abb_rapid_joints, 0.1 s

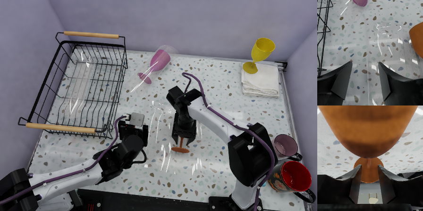R joints 33 111 83 -67 -2 42, 240 -106 58, -11 -1 -99, -15 -99 3, 37. L joints -56 80 33 15 -41 -21, 282 76 98, 90 -15 -40, -17 -98 -1, 56. Camera 5 -14 867, 44 1 -90, 1 -100 0
T_ROB_R: MoveAbsJ [33.1,110.6,82.6,-67.1,-2.4,42.1], vmax, fine, tool0;
T_ROB_R: g_MoveTo 36.8;
T_ROB_L: MoveAbsJ [-55.5,80.0,32.9,15.4,-41.0,-21.2], vmax, fine, tool0;
T_ROB_L: g_MoveTo 55.8;

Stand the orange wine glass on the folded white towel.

T_ROB_R: MoveAbsJ [32.8,111.5,79.9,-63.6,-3.8,41.9], vmax, fine, tool0;
T_ROB_R: g_MoveTo 35.9;
T_ROB_L: g_MoveTo 56.1;
